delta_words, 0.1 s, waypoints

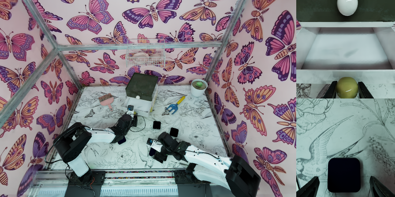R 31 850 262, -52 83 20, 36 0 93, 78. L -113 791 499, 27 39 88, 96 0 -29, 29. Camera 895, -2 78 63, 100 2 0

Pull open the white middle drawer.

R near 1 tipleft 1 open 1 L left 15 up 1 near 41 tipnear 1 ccw 1 tipleft 1 close 5
